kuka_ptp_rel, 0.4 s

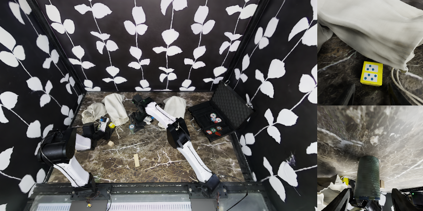R joints 42 150 142 -69 -29 111, 362 114 66, -17 50 -85, -93 -38 -4, 62. L joints 8 102 27 37 24 17, 377 288 17, 76 -31 -57, -36 -93 3, 52. Camera -120 -39 877, 63 -1 -77, -1 -100 1

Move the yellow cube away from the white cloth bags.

R: PTP_REL {A1 0.61, A2 1.02, A3 -0.28, A4 1.66, A5 0.14, A6 0.66}
R: GRIP(61.1)
L: PTP_REL {A1 -0.74, A2 2.94, A3 1.71, A4 1.34, A5 -0.50, A6 -0.64}
